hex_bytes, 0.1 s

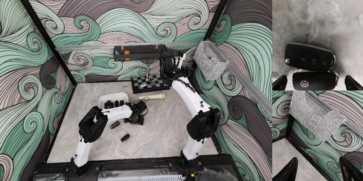R 299 467 561, 84 18 52, 53 -45 -71, 67. L -27 837 400, 2 98 19, 99 1 -15, 92. Camera 856, -1 76 65, 100 2 0

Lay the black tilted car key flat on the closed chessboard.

7987B57A386B7AB74E48C8017F97FF8008008000C3
